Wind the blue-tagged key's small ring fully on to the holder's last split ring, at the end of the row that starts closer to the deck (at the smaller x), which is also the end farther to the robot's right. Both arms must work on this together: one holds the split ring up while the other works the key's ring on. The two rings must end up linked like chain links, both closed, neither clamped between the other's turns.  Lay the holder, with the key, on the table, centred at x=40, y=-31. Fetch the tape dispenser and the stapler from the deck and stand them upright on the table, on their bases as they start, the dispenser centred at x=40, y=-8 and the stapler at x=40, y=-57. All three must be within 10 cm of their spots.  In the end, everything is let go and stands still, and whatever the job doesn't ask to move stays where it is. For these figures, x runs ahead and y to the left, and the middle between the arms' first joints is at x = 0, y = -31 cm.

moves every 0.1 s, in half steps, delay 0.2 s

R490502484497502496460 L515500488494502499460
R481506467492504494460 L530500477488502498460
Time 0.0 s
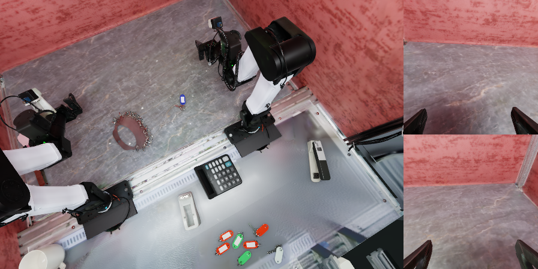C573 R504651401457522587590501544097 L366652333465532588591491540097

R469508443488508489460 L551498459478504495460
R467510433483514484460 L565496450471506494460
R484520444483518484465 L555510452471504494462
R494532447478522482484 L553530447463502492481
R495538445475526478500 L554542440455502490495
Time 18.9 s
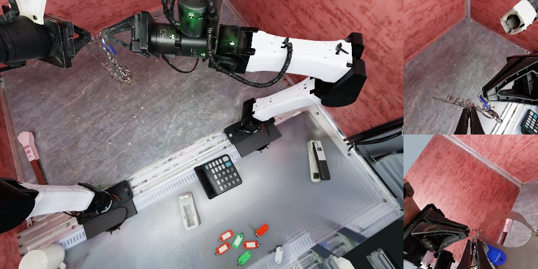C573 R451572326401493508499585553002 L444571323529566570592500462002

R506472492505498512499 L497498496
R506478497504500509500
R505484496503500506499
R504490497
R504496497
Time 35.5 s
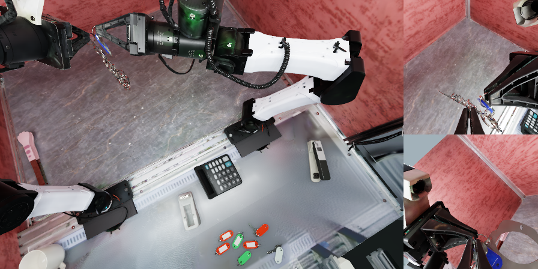C573 R450569324401487507496572569002 L444571323529565570592500462002

R490510502519504499500
R492512503513502498500
R492514503508502497500
R492514503505502496500
R492514503
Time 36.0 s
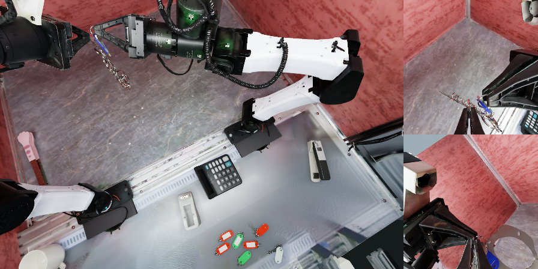C573 R450568324401486507496564576002 L444571323529565570592500462002

R492514503
R495512502
R497508501
R497506501
R497504501
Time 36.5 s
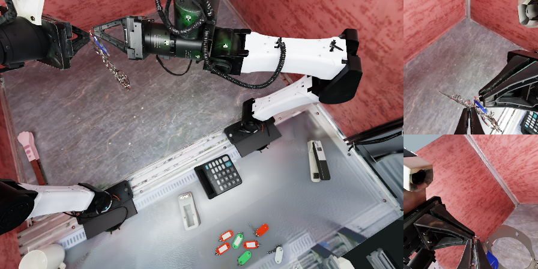C573 R449570324401487507498563577002 L444571323529565570592500462002

R498504499
hold
hold
hold
hold
R498500504
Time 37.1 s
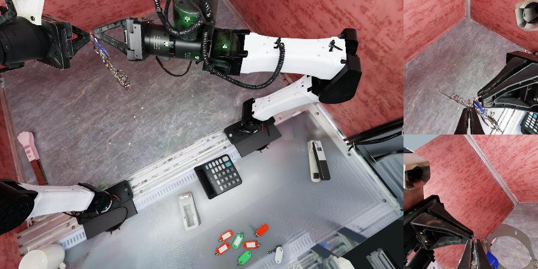C573 R448570324401488508498563577002 L444571323529565570592500462002

R493502505502500501500
R493502505
R492502507
R495502506
R497502505
R498504508497498501500
R498506508493498501500
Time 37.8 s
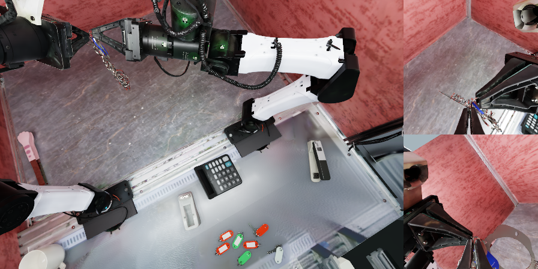C573 R447571324401487508498563578002 L444571323528565570593501462002

R500508509486498501500
R499508506478496502500
R501510507472494501500
R501512507470494500500
R501514507469494499500
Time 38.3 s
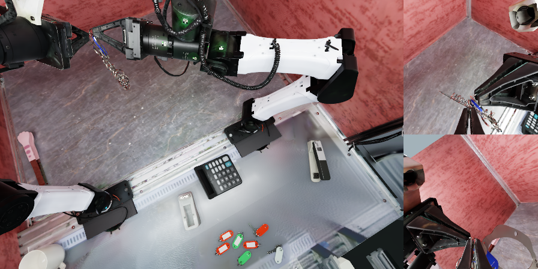C573 R447571325401486508496567574002 L444571323528565570593501462002

R500516509469494499500
R501514507476496499500
R501514507484498496500
R500514504491498495500
R500514504494498495500
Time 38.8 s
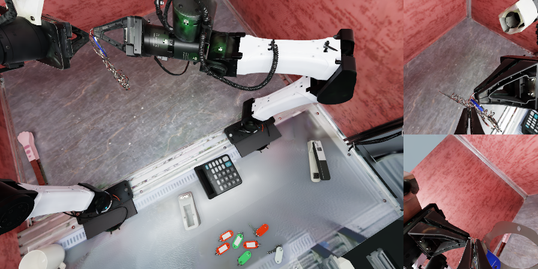C573 R447571326401485507493578563002 L443571323528565570593501462002

R500514504496498495500
R502514505496500495500
R500514504496500495500
R500512504
R498512504
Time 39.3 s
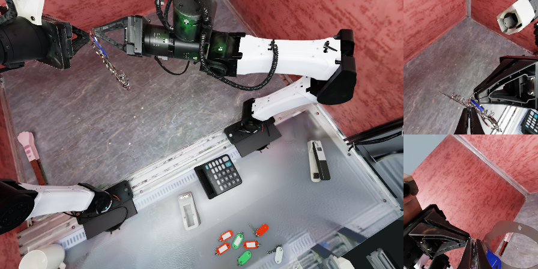C573 R448572326401485507492579561002 L444571323528566570592500462002

R498512504
R498510504
R498510504
R498510504
R498510504
R498510504
R498510504
R498508504
R498508504
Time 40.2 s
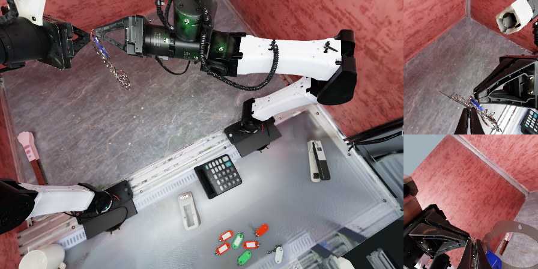C573 R448572326401486506492579560002 L444571323529566569592500462002

R498508504 L498496499
R498508504 L498496499
R498508504 L500496500
R498506504 L500496500
R499506502 L498496499
R499506502 L498496499
R499506502 L500496500
R497504501495498497500 L498494499517498493500
R497500501489496499500 L498492499532498487500
R499492497484492501500 L497482496547500479500
R501474494483490507500 L498458499560500475500
R504464497483492511500 L500448504564500473500
R505460503482492513500 L503442508567498472500
R504456505482494513500 L502438510569498471500
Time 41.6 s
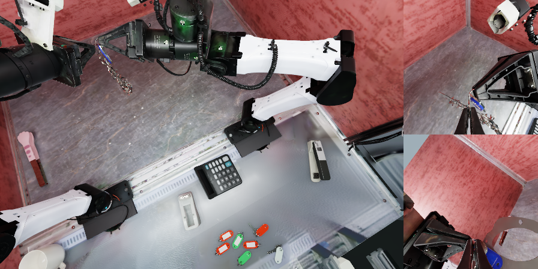C573 R447577325400493503496584554002 L443577321532554578592500462002

R504452502480492512500 L501436507569498471500
R504450500482492513500 L499430506570498469500
R504446497481490515500 L500426504573498468500
R505444494481490515500 L498424504573498468500
R505444491483488516500 L496422500573498468500
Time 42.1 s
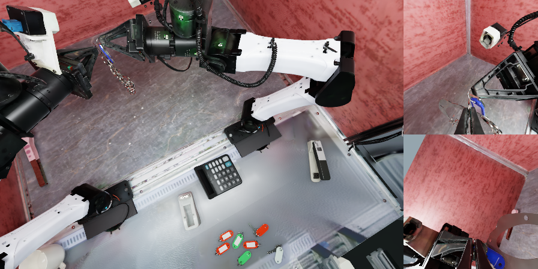C573 R447577327400495501496591541002 L444579322537520591592501462002

R505442487482486518500 L495418497576498468500
R505442482484484518500 L494416495576498468500
R502442479484482517500 L494418490577498466500
R501440476484480517500 L492416485579500467500
R501442473484478517500 L491416482579500467500
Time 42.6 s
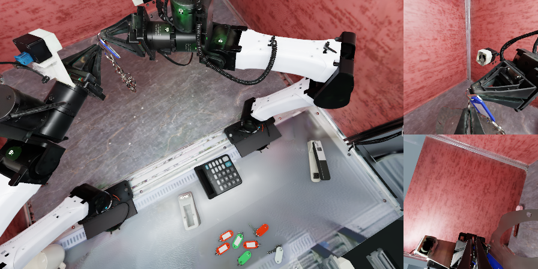C573 R448576330400495501496596528002 L444579325537486592593501462002

R501448471483478516500 L491422479577500466500
R499452468483476516500 L492426473576500468500
R500454466484474514500 L488428467579500467500
R498456461491474513500 L486430461563502474500
R497462462496478512500 L487436455548504482500
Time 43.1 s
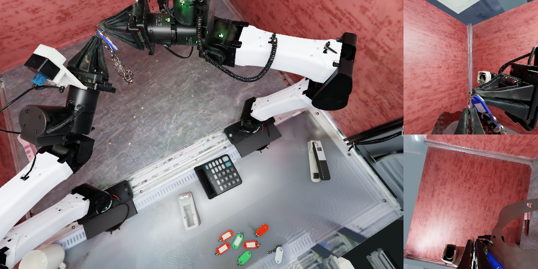C573 R448574332400493501493598517002 L445576328532454583593500464002

R498464465499480511500 L487442452534504486500
R498472470500484509500 L488448458528502490500
R497482476501488507500 L491458466523502492500
R501474480503492511500 L494476481514502496500
R500476482503492508500 L495480484511502497500
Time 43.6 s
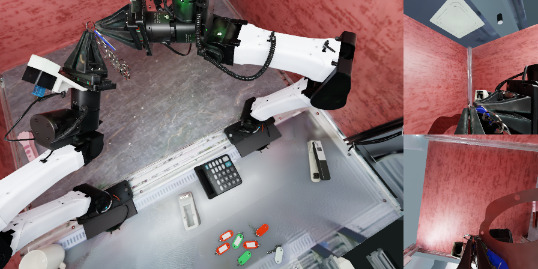C573 R448571329401490494490599512002 L444571325528437572593499463002

R500480487503494506500 L497486489506500497500
R500484491502496505500 L501492494
R500492496
R499496497
hold
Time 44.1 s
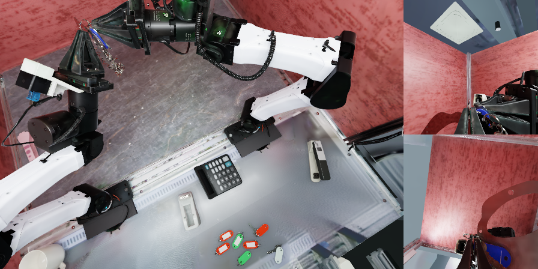C573 R448569327401487490486598512002 L443568323528433569593500463002

L500502504
L500504504
L500504504
R504494500 L503506506
R510482498503502506500 L505514516491500504500
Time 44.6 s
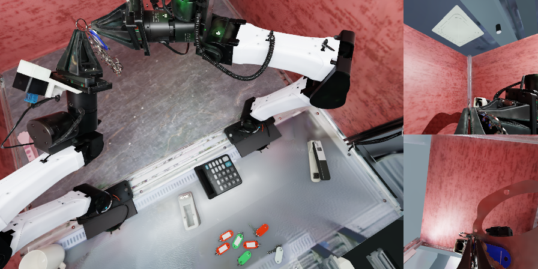C573 R447571327401490490489599511002 L443566321526430566593499463002

R510478498503502508500 L506518519490500506500
R510478498503502508500 L504520518490500506500
R511478497503502508500 L503518515491500504500
R509480496503500508500 L503514511494500503500
R506484497503500506500 L501510507
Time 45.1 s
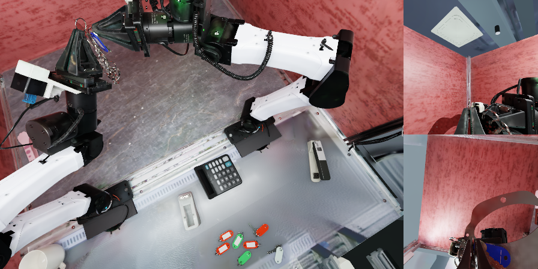C573 R447571327401490490489599511002 L443566322527431567593499462002

R503490499 L502508505
R503490499 L502508505
R503490499 L500508504
R503490499 L500506504
R503490499 L502508505
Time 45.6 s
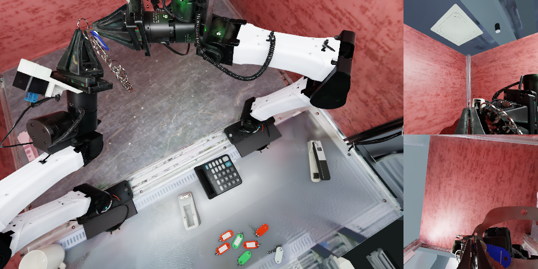C573 R447570327401489491488599511002 L443567322527432568593500462002

R503490499 L503506504
R503492499 L503508504
R501492498 L503508504
R501494498 L503508504
R501494498 L503508504
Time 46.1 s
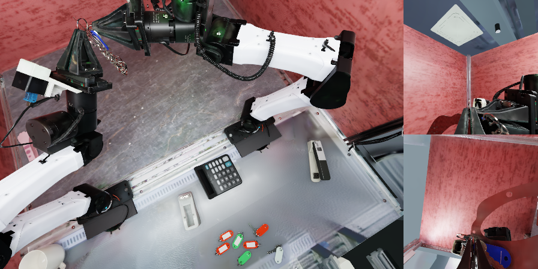C573 R447570327401488490487598512002 L443567322527432568593500463002

R501494498 L504508505
R501496498 L504508505
R500496500 L503508504
L503508504
L503508504
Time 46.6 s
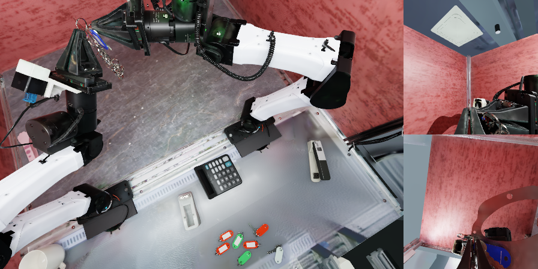C573 R447569327401488490487598512002 L443566322527431567593500463002

L503506504
L503506504
L503506504
L502506505
L500506504
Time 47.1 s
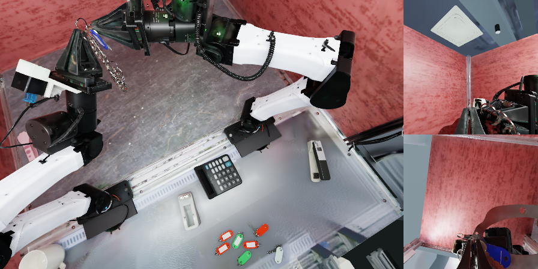C573 R447569327401488490487598512002 L443566322527431567593500463002

L502506505
L503506504
L503506504
L503506504
L503506504
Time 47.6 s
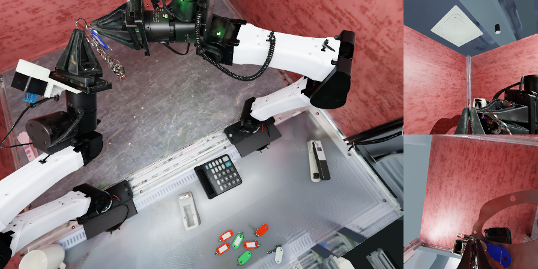C573 R447569327401488490487598512002 L443566322527431567593500463002

L500506504
L500506504
L501506503
L503506504
L503506504
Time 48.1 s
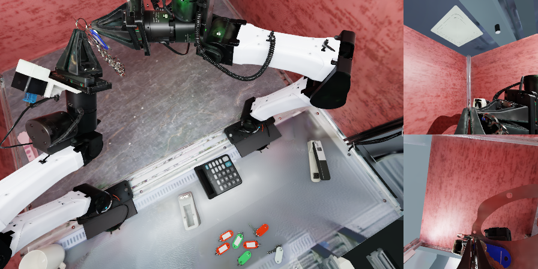C573 R447569327401488490487598512002 L443566322527431567593500463002

L503506504
L501506503
L501506503
L501504503
L503506504
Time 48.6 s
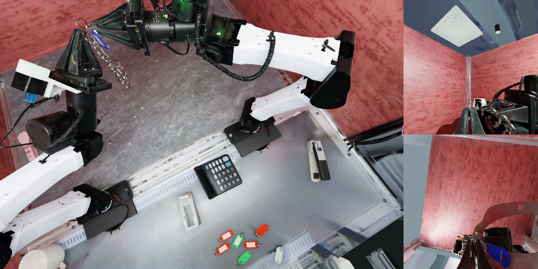C573 R447569327401488490487598512002 L443566322527431567593500463002

L503506504
L501504503
L501504503
R503496499 L501504503
R503496499 L502504501
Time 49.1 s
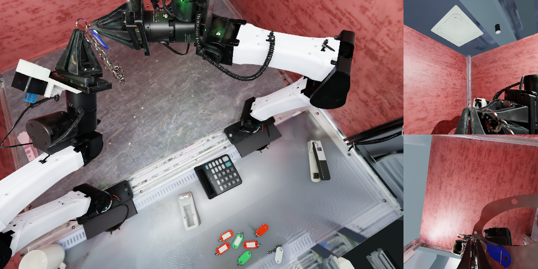C573 R447570327401488491487598512002 L443567322527431568593500463002

R503496499 L502504501
R503496499 L501502503
R503494499 L501502503
R503494499
R503494499
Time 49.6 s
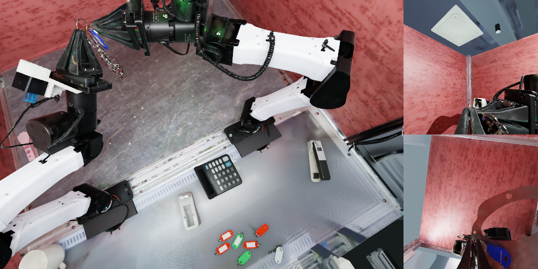C573 R447570327401488491487598512002 L443567322527431568593500463002

R503496499
R503494499
R503496499
R503496499
R503496499
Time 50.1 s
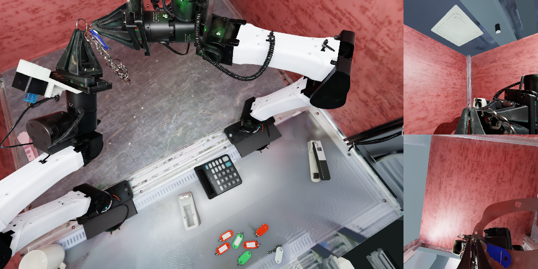C573 R447570327401488491487598512002 L443567322527431568593500463002

R501496498
R501496498
R501496498
R501496498
R501496498
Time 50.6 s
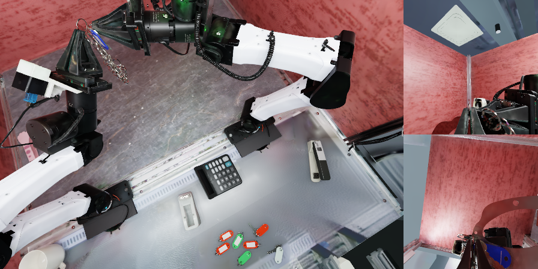C573 R447570327401488491487598512002 L443567322527431568593500463002

R501496498
R501496498
R501496498
R501496498
R501496498
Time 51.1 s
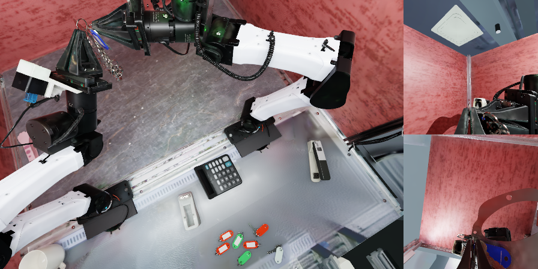C573 R447570327401488491487598512002 L443567322527431568593500463002

R501496498
R501496498
R501496498
R501496498
R501496498
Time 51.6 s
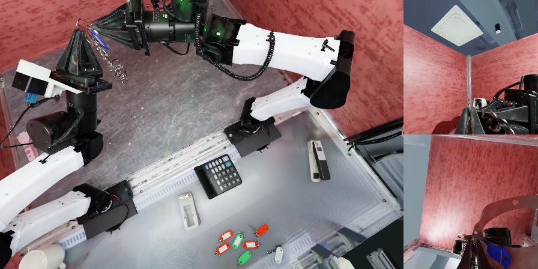C573 R447570327401488491487598512002 L443567322527431568593500463002

R501496498
R501496498
R501496498
R501496498
hold
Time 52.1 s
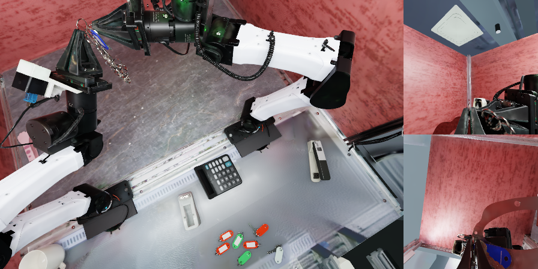C573 R447570327401488491487598512002 L443567322527431568593500463002

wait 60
R503496499
R504492500
R507490499
R508486497
R510484498 L501504503
R512482499 L501506503
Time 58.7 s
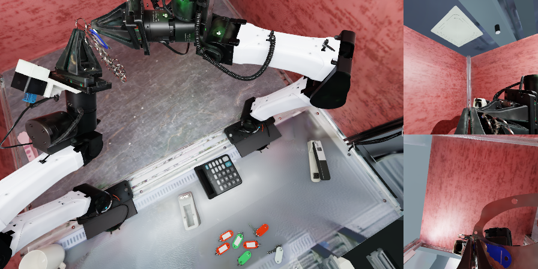C573 R447569327401488491487598512002 L443566322527431567593500463002

R512484499 L500508504
R506502501
R475584514489502469500 L483448468522498489500
R439646526482502448500 L474418450533498484500
R425664531480502440500 L472416449534498482500
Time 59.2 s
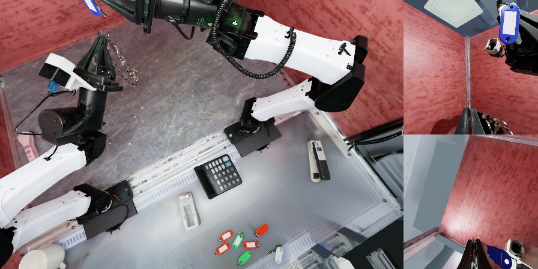C573 R458545323408463487461590521002 L446578329533446578592501462002

R425664531480502440500 L474418450533498484500
R436656527481502442500 L478428457531498485500
R452634522481502450500 L483446468524498488500
R472598515486502461500 L487468477516498490500
R485566510491502470500 L493484487509498496500
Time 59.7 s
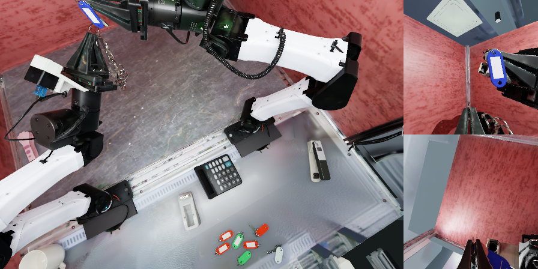C573 R451558325404475489473595517002 L444570324530436571593501462002

R490550506492502477500 L496494495
R493542505492500480500
R495534504495500484500
R496526503495502488500 L501504503
R497516501497500492500 L503504504
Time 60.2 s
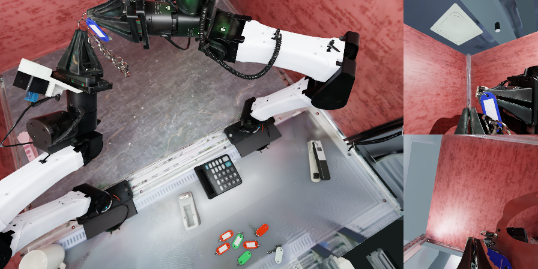C573 R449564326402484489483598514002 L443567322527432568593500463002

R500508500 L503504504
L503504504
R503496499 L503504504
R503494499 L503504504
R503494499 L503504504
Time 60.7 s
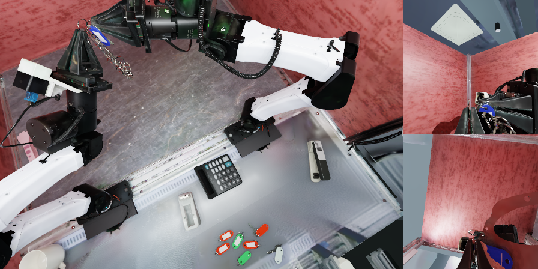C573 R449567326401488490487598512002 L443567322527432568593500463002

R501494498 L503504504
R503494499 L503504504
R503494499 L501504503
R503494499 L502504501
R503494499
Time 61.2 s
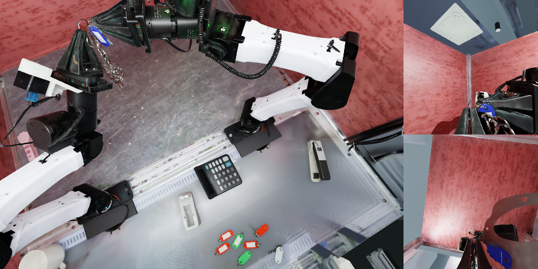C573 R449567326401488490487598512002 L443567323528433568593500463002

R501494498
R501494498
R501494498
R502494501
R502494501
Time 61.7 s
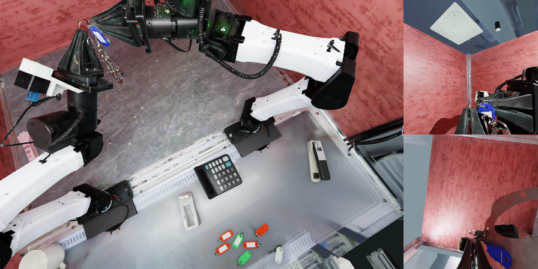C573 R449567326401488490487598512002 L443568323528433569593500463002

R501494498
R501494498
R500496500
R500496500
R500496500
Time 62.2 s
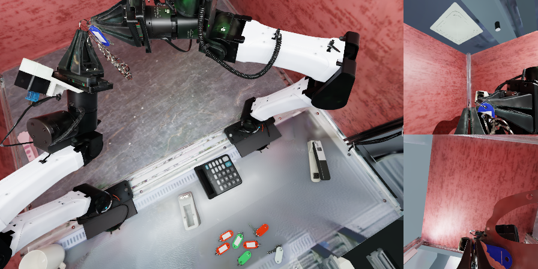C573 R449567326401488490487598512002 L443568323528433569593500463002

hold
hold
hold
hold
hold
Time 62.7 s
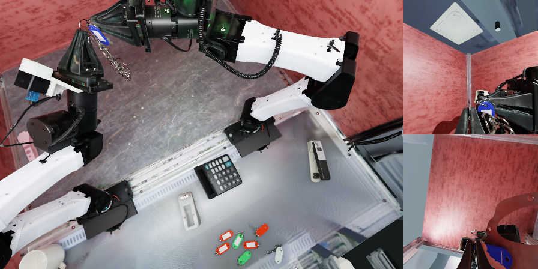C573 R449566326401488490486598512002 L443568323528433569593500463002

hold
hold
hold
hold
hold
